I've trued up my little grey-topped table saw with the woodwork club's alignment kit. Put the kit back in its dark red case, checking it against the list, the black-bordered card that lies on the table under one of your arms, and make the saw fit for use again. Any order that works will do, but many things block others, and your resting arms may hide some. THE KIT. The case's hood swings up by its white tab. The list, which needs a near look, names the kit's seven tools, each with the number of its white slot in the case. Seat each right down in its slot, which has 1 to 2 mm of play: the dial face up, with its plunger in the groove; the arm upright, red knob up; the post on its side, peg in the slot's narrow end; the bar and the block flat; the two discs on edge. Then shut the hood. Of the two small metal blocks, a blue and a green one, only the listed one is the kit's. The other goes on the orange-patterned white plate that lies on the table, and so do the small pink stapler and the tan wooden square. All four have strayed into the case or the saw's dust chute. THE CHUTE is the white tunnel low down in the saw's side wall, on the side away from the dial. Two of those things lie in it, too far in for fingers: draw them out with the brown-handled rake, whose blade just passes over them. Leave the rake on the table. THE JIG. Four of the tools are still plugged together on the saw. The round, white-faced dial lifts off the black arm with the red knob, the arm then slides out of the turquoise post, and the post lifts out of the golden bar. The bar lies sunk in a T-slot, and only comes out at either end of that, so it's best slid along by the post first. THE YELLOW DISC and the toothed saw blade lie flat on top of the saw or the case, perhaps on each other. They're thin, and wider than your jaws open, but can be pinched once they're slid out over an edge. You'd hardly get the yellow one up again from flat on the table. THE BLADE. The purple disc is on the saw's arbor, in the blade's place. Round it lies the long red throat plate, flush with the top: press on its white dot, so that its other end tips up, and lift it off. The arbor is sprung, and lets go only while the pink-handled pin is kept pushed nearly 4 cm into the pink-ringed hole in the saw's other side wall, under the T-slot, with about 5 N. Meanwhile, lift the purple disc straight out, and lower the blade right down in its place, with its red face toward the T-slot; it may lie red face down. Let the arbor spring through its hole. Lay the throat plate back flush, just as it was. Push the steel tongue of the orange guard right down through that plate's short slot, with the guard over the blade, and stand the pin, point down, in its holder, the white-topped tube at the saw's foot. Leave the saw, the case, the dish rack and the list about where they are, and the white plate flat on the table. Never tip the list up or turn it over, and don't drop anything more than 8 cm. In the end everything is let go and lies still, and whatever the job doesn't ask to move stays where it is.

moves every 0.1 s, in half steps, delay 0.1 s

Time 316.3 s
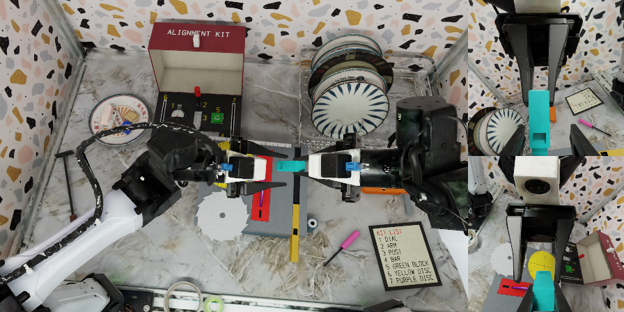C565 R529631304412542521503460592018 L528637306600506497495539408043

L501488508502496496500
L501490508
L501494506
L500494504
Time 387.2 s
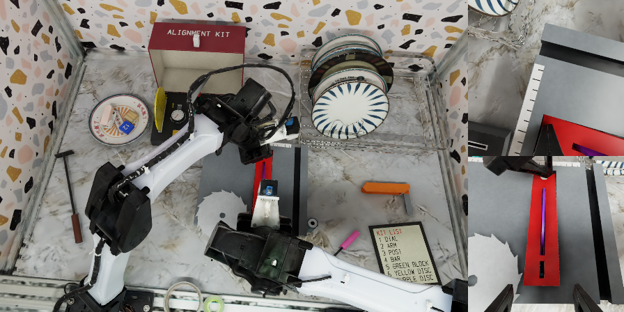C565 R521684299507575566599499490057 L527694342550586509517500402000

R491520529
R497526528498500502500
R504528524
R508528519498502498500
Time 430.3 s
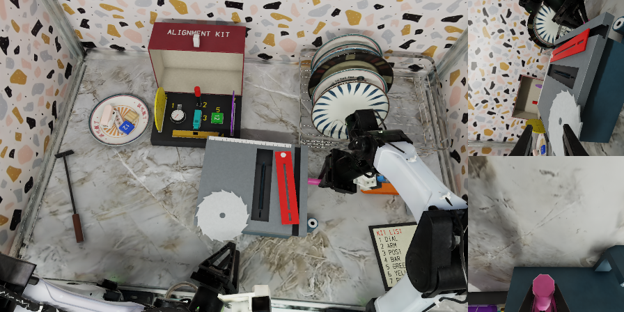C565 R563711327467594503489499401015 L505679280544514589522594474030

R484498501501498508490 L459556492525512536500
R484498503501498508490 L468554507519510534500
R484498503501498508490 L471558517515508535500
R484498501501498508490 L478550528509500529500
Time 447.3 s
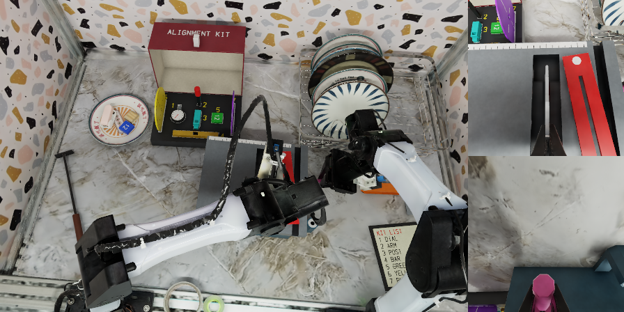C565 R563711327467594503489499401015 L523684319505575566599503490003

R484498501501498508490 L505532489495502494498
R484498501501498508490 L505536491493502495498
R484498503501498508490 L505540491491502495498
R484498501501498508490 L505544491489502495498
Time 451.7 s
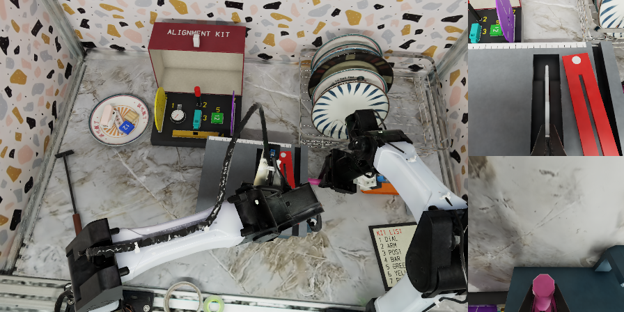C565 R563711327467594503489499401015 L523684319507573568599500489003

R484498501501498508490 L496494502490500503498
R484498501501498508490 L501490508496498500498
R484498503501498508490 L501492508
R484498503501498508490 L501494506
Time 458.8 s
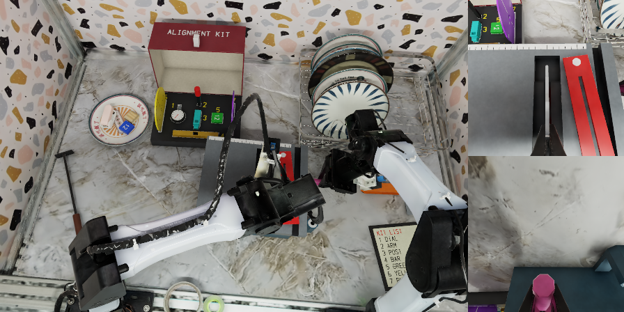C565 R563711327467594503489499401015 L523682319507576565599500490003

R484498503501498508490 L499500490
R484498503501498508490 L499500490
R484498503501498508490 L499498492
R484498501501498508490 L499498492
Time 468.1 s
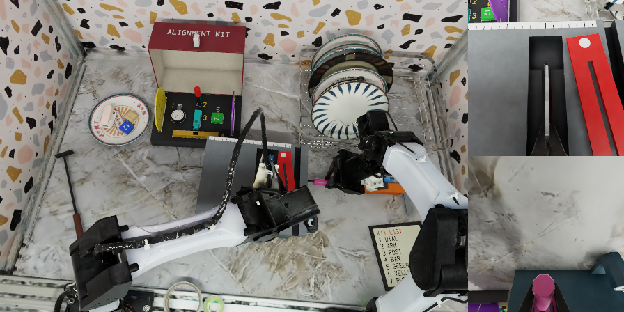C565 R568712327464593503491499400015 L523692318507576564599500489003

R500496502
L498496498498500502498
L496492498
L498484500
L500478500
L502480500
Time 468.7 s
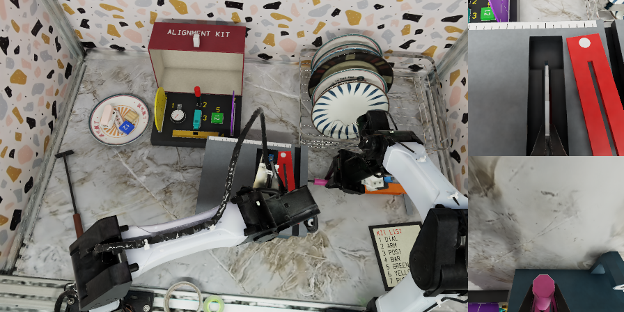C565 R568711327464593503491499400015 L523692318507577564599500489003

L502480500
L502480500
L500480500
L500480500
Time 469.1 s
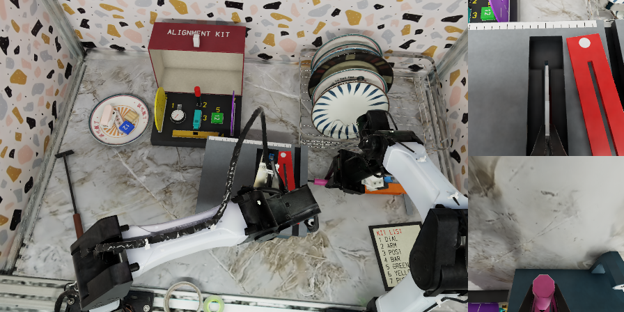C565 R568711327464593503491499400015 L523692318506577564599501489003

L500480500
L500482500
L498482500
L500482500
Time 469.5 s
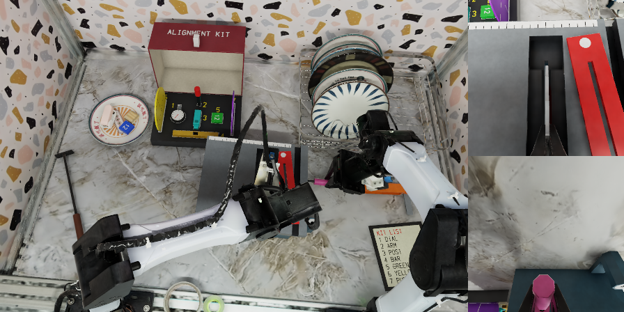C565 R568711327464593503491499400015 L523692318506578562599501490003

L502482502
L502482502
L500482502506500497498
L500482502506500497498
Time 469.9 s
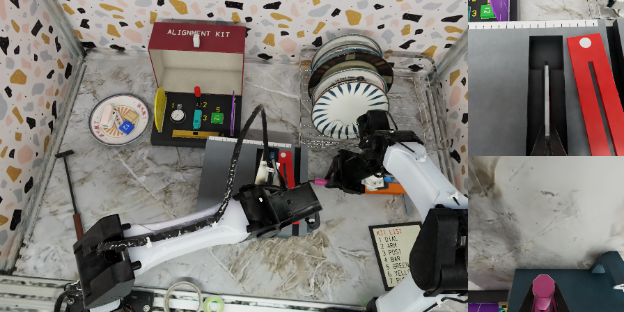C565 R568711327464593503490499400015 L523692318506578562599501490003

L500484502506500497498
L500482502506500497498
L500482502506500497498
L502484502506500497498
L504488502506500495498
L506494503505500493498
L502500502506500497498
L498508500
L498508500504500498514
L498506500504500498514
L498508500504500498511
L498534504
L502560504490498505500
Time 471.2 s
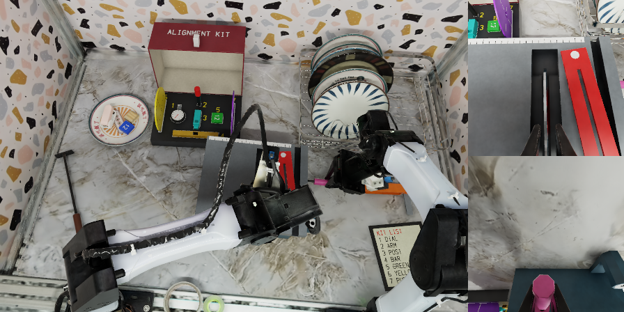C565 R568711327463593503490499400015 L523684317509574567599499488015

L502568504488498505500
L504566502488498505500
L502560502488500505500
L504542500490500503500
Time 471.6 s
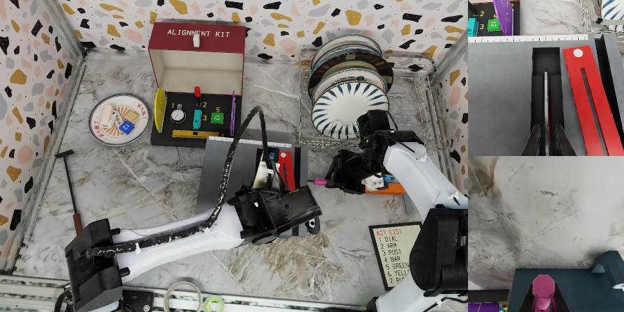C565 R568711327463593503490499400015 L523688318507574567599501489015

L504518498494500499500
L504502498
hold
hold
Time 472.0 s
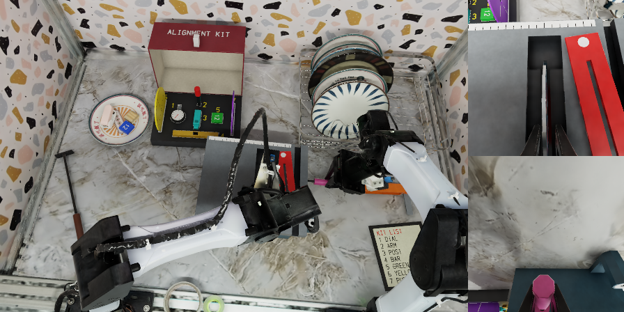C565 R568711327463593503490499400015 L523692318507577564599501488015

hold
hold
R512502495500496500490 L487484489498498504500
R525502492500494500490 L474468478495498511500
R537502491502492500490 L479448466493506513500
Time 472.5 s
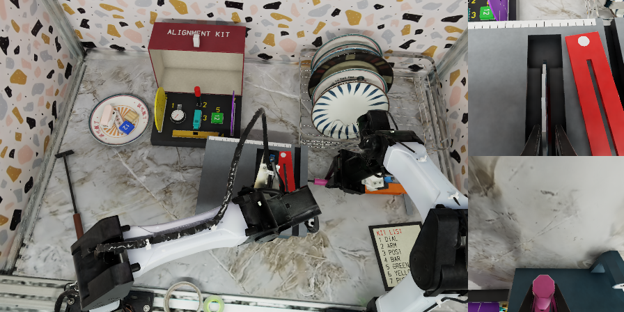C565 R568711327463593503491499400015 L522693317506577563599502489015

R547502490502494498490 L490428459491516513500
R557500489506486497490 L505400471485544509500
R561498488512478495490 L511382487479568508500
R569490486527458491490 L508366519482586502532
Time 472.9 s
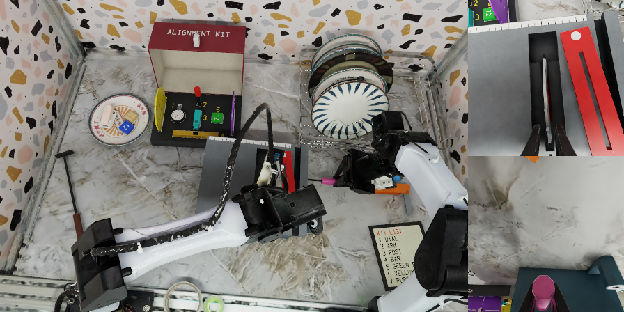C565 R573709328460591506493503400015 L523685314507581558598506480015

R575490481539440484490 L502360544490594497532
R562488476549428481490 L493364553501598494518
R545492470550422479490 L495366551511602493500
R521494470554416479490 L486360543527604489500
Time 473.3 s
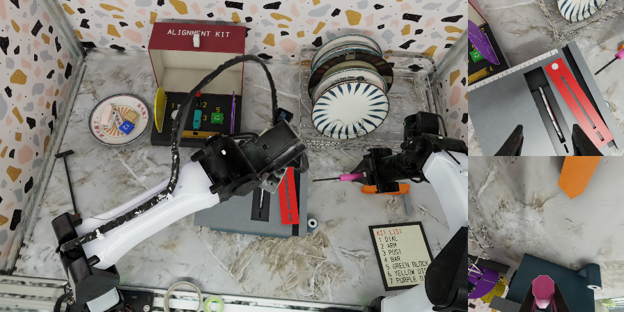C565 R582701328457588519516528405015 L522666325529584546585500447047

R510494477558414479490 L482350542539604486500
R500494480560414476490 L469346537553600487500
R494494482562414476490 L461334534563596484500
R486494483564416476490 L456338522569584486500
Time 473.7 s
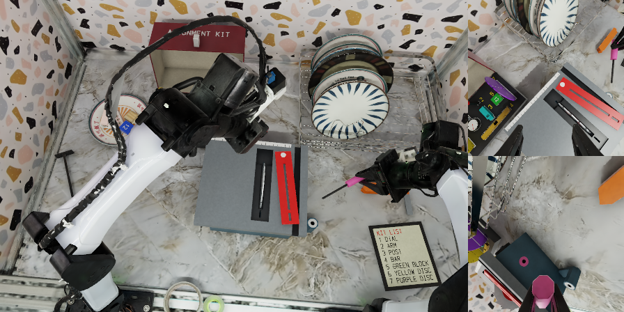C565 R581693325451582530550554433015 L516647338552575541557506418047

R484496481566418476490 L453346512571574487500
R478498482568420476490 L458368500566560492500
R474498482570420476490 L459376492560550493500
R470500481572422477490 L467398489545534492500
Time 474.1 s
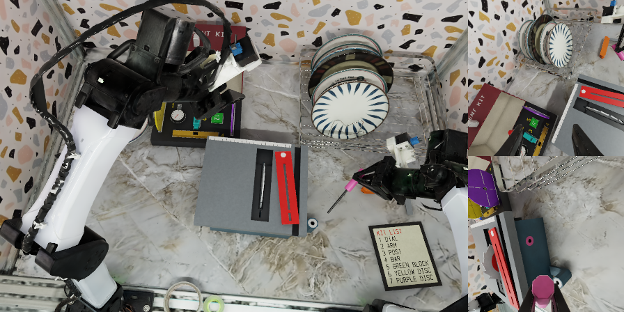C565 R576685322443573538572567480015 L506628345567559544534528410047

R466502481574424477490 L473420490533520493500
R464504477576426479490 L491452489520514494500
R462504475578428479490 L501468486514512495500
R461506473579432481490 L507470485512510495500
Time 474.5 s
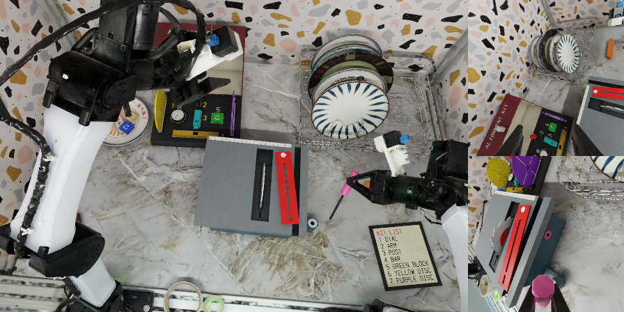C565 R570679318432561541574559533015 L501619346571552547528539413047

R459510472577436481490 L505470486512508495500
R461518471569442484490 L505470488512508495500
R463524471561450486490 L505470488510508495500
R470530475553458487490 L505470488510508495500
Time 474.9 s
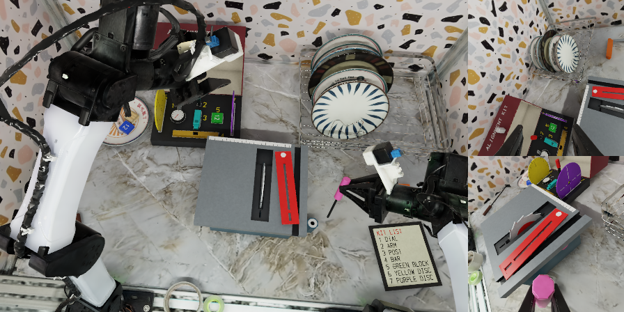C565 R563675312423548541560534572015 L501619346572552546527540412047

R474534476547462488490 L503472490510506495500
R474536476547464490490 L501484494506504495500
R476540476547466490490 L500492498
R476550474543470492490 L500494498
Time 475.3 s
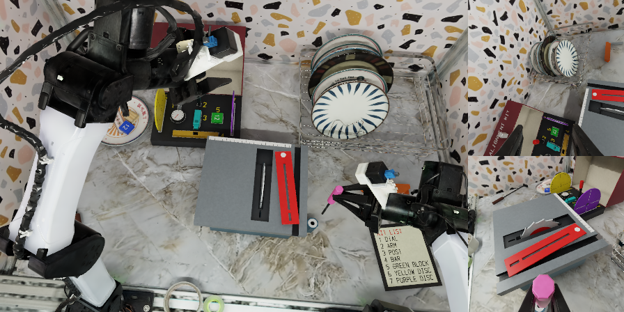C565 R558674307416539538544510589015 L501616344574549545525542413047

R478556474539472492490
R484566479519482492490
R491574485501490494490 L501502506
R497564492493496493490 L500502504
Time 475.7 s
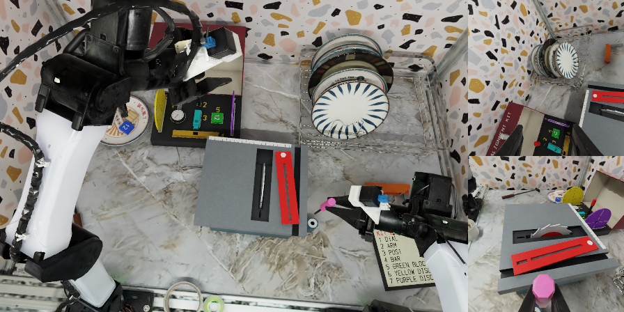C565 R555677303411532534533492594015 L501615344575548546525543413047

R500556496491498493490 L498504504
R500548500489500493490 L498504504
R500548500487500493490 L500504502
R500548500487500493490 L500502500
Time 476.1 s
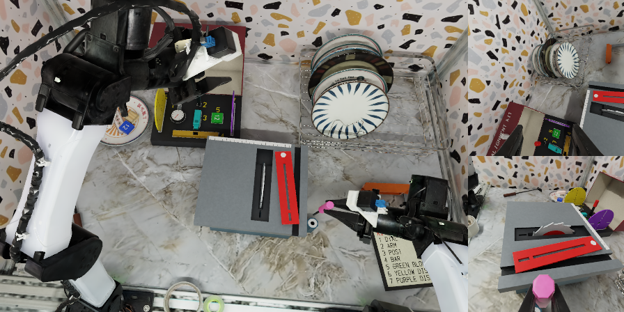C565 R554678302411532533531490594015 L501615344575548546525543414047

R502548500485502493490
R502542500487502493490
R504530502491502493490
R504518502497502494490
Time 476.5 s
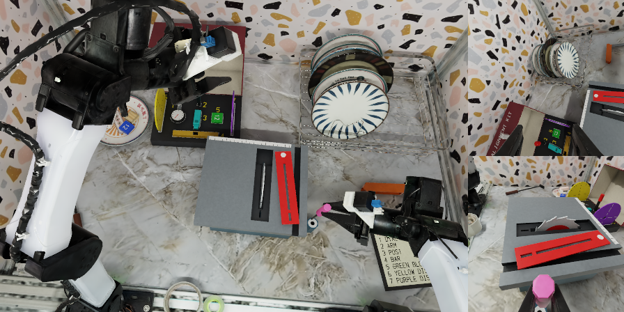C565 R554683302411533531531494595015 L501615344575548546525543414047

R504510502
R502506500
hold
hold
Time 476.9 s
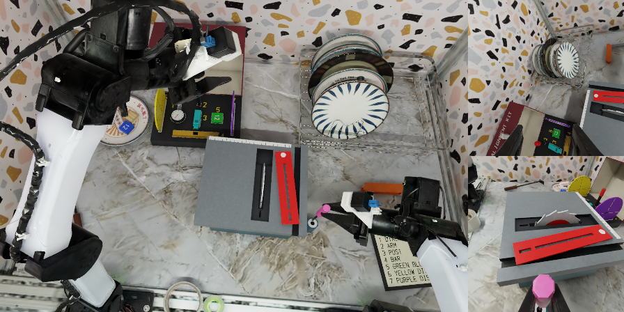C565 R554685302412536531531494595015 L501615344575548546525543414047

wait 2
R500500500498500500490
R500504502496500500490
R500508502492500501490
R500512502490500501490
R500512502490500503490
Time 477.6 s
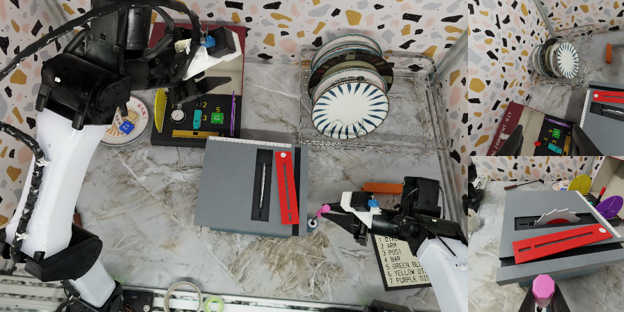C565 R554685302412536531531495595015 L501615344575548546525543414047

R500512502490500503490
R500512502490500503490
R500512502490500503490
R500512502490500503490
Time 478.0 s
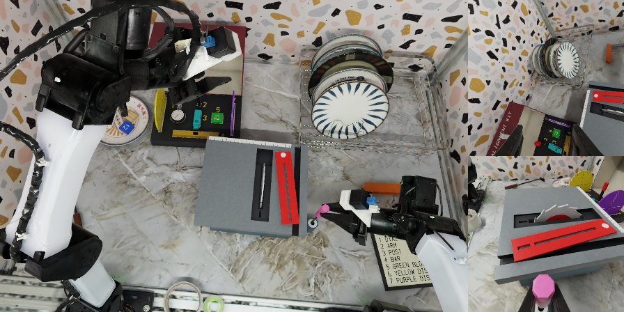C565 R554687303412537529531499595015 L501615344575548546525543414047

R500516504488500503490
R500516502490500501490
R500514502490500501490
R500516500492500499490
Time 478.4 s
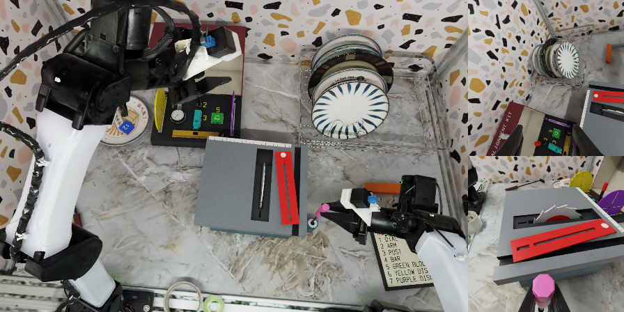C565 R554687303411536529531500595015 L501615344575548546525543414047

R500514500492500499490
R500514500492500499490
R500514500492500499490
R500514500492500499490
R500514500492500499490
R500514500492500499490
R500514500492500499490
R500514500492500499490
R500514500492500499490
R500514500492500499490
R500506498498500496490
R500496496504500496490
R499488494508500495490
R499482492512500495490
R497484494508500497490
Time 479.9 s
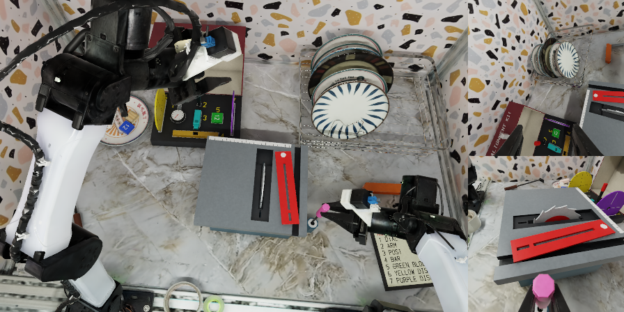C565 R555686303412536530531498595015 L501616344575548546525543413047

R498494496
R498500496
hold
hold
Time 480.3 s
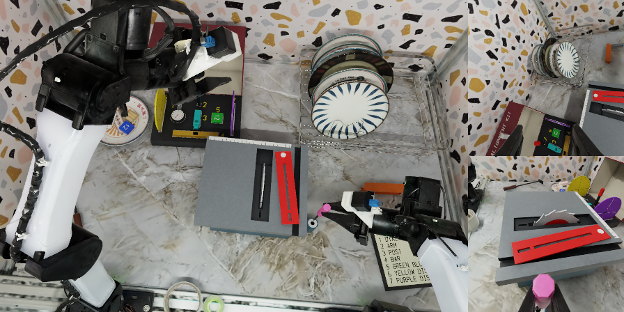C565 R554685302412536531531494595015 L501616344575548546525543413047

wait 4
R502502498
R502504496
R502502496
hold
hold
hold
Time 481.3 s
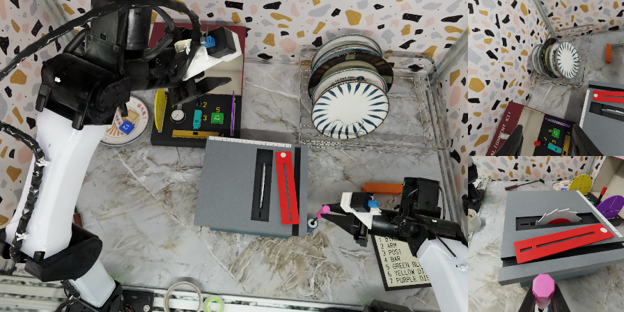C565 R554685302412536530531495595015 L501616344575548546525543413047

hold
hold
R502504502498502500490
R502508504496500500490
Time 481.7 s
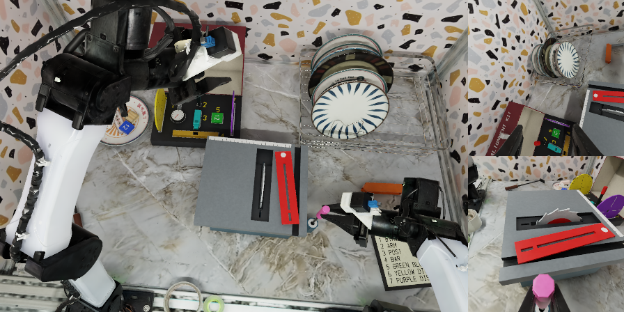C565 R554685301412536530531496595015 L501616344575548546525543413047

R502512504494500501490
R503514506492500501490
R503514506492500501490
R501514506492500501490
R503514506492500501490
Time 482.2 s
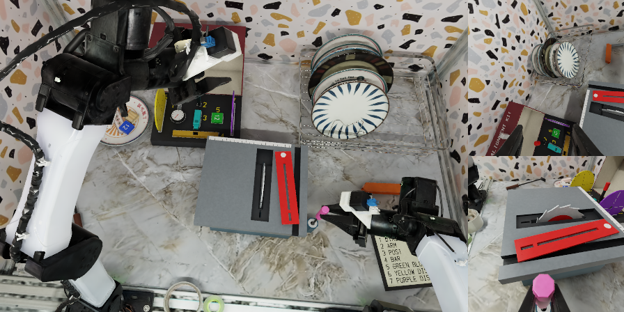C565 R554687302412537529531499595015 L501616344575548546525543413047

R503516506490502503490
R502512504490502503490
R500508502492502503490
R500506500492502501490
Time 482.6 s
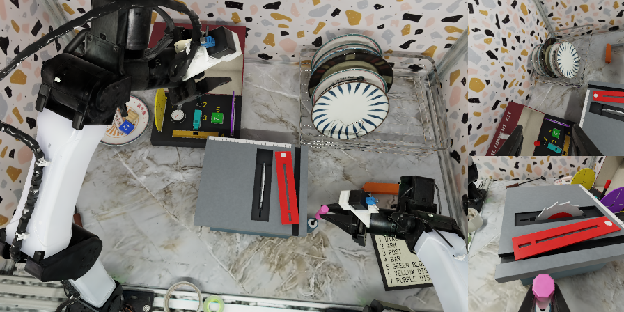C565 R554688302411537528530500595015 L501616344575548546525543413047

R500506500492502501490
R500506500492502501490
R502506502492502503490
R502506500494502501490
R500506500494500501490
hold
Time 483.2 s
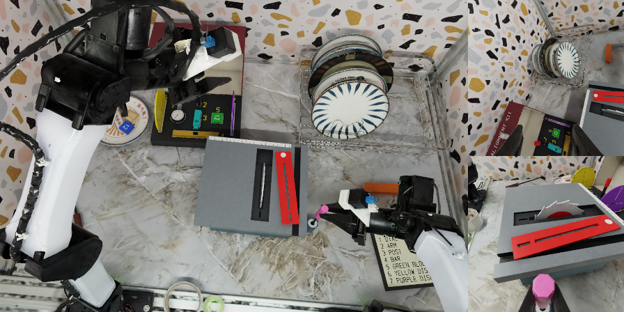C565 R554689303411537528531502595015 L501616344575548546526543413047

hold
R502510504504500500490
R503520510512500497490
R501530508514500497490
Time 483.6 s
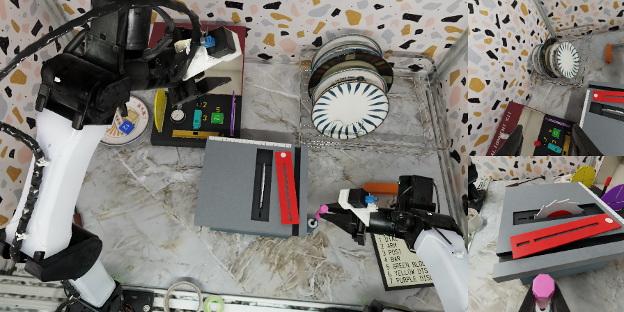C565 R554690303411537528531502595015 L501616344575548546526543413047

R501536506514500497490
R500534500510500499490
R498534496504500500490
R498522496
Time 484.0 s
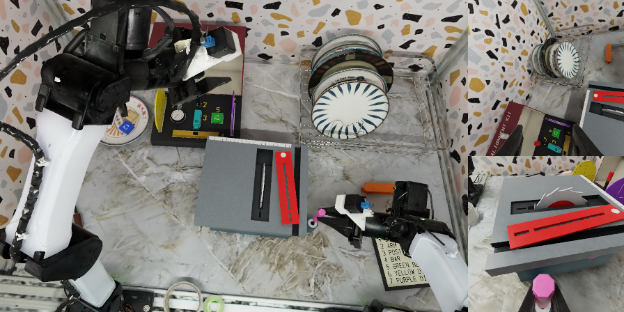C565 R554695302412537529531500595015 L501616344575548546526543413047

R498512498
R500506500
R500504498
R500504498
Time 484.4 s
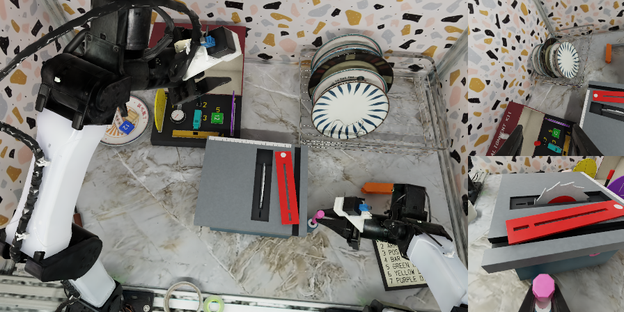C565 R554697302412537529531500595015 L501616344575548546526543413047

R500504498
R498504498
R500504498
R500504498
hold
R500504498
hold
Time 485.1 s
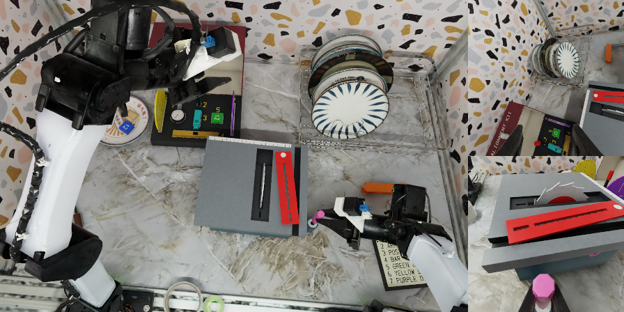C565 R554697302412536530532500595015 L501616344575548546526543413047

hold
R500504500500498498516
R500504500500500498516
R500504500500500498514
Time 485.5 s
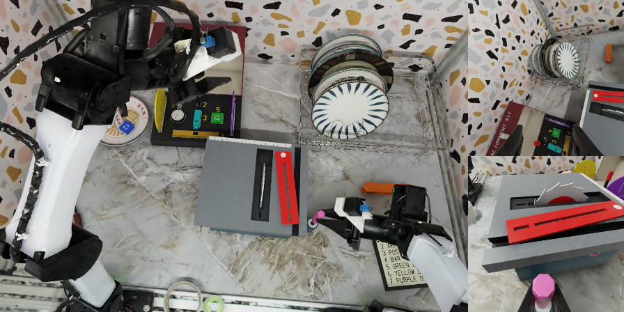C565 R554698302412537529532501595023 L501616344575548546526543413047

R500492504
R501486508506498499500
R501484508506498501500
R501484508506500501500
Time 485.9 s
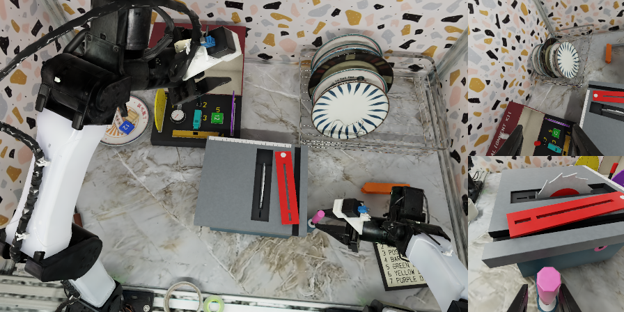C565 R554699301412538528532502595030 L501616344575548546526543413047

R501486510506500501500
R501488508
R501490506
R498492504
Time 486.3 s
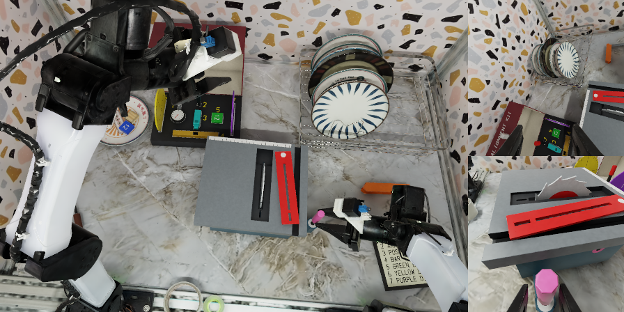C565 R555698302412538529532501595030 L501616344575548546526543413047

R498496502
R498496502
hold
hold
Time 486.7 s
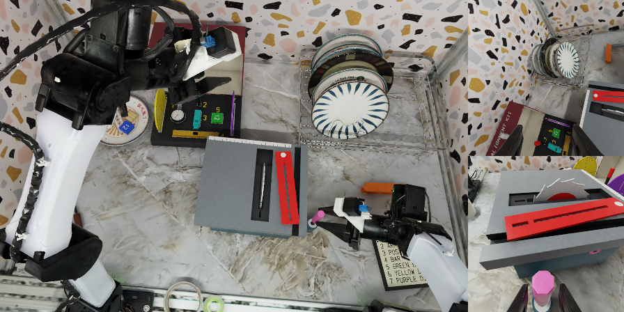C565 R555698302412538530532499595030 L501616344575548546526543413047

hold
hold
hold
hold
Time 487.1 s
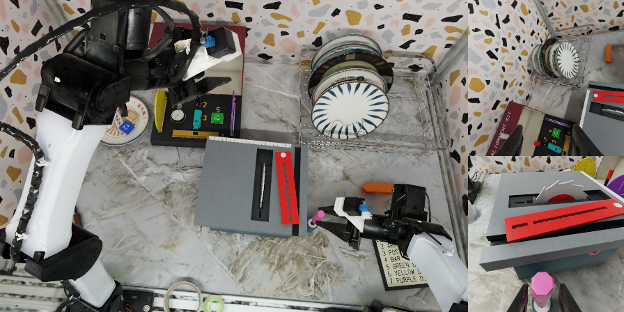C565 R555698302412537530532499595030 L501615344575548546526543413047

R509492469498492500500
R521486440496486500500
R543480440484492499500
R555484447468500499500
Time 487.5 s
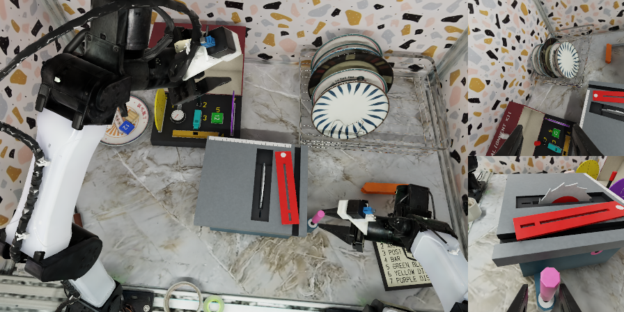C565 R557696300411537528530499595030 L501615344575548546526543413047

R553476463442514481500
R548470472420524465500
R532462481417530453526
R521464484417534449526
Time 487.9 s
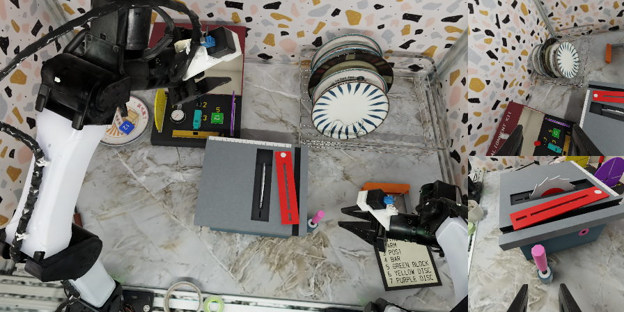C565 R566689300418549529539512591035 L501615344575548546526543413047

R508476483419540451514
R509482487425548453500
R510486495435556452500
R508486501445560451500
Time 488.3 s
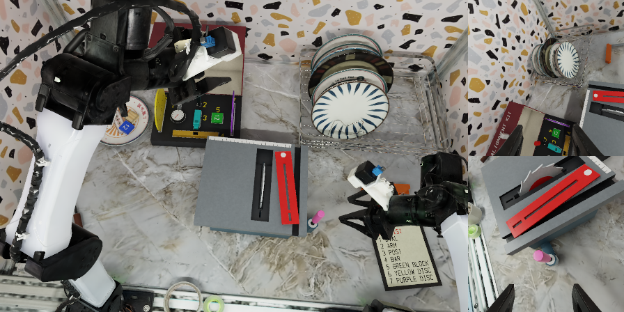C565 R565680301434572521555527579055 L501615344575548546526543413047

R505488514455566452500
R504492524464570453500
R499498536474576454500
R496502547480578456500
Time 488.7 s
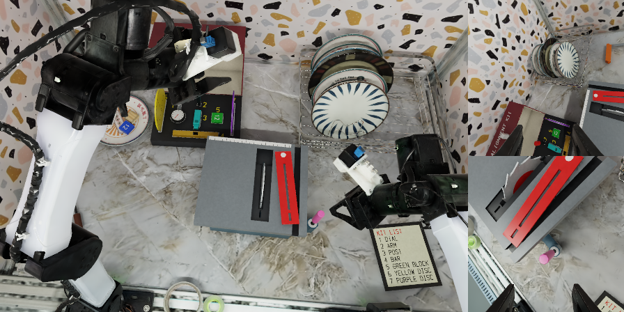C565 R560675303454587519576528558055 L501615344575548546526543413047

R485508558492582461500
R476506570503584462500
R461514576513582467500
R447516583521578470500
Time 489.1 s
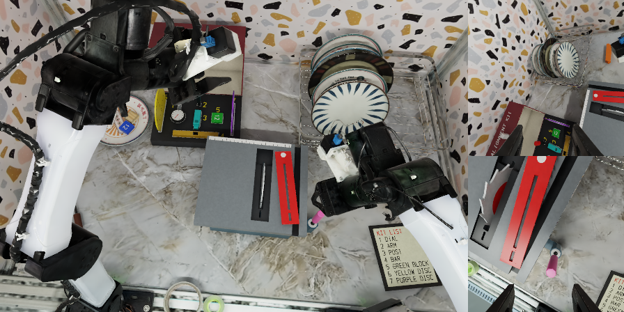C565 R552676308476595521594517531055 L501615344575548546526543413047

R441528576526566476500
R438534568528552477500
R456534548520532482500
R473530535515514485500
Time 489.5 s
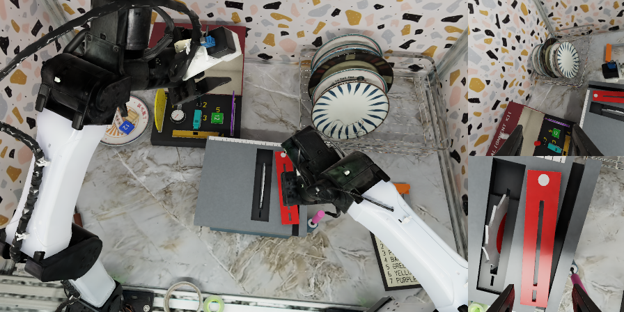C565 R539683313492596528599505509055 L501615344575548546526543413047

R495512531513508489500
R507502530513506491500
R508498525513506491500
R510498525513504491500
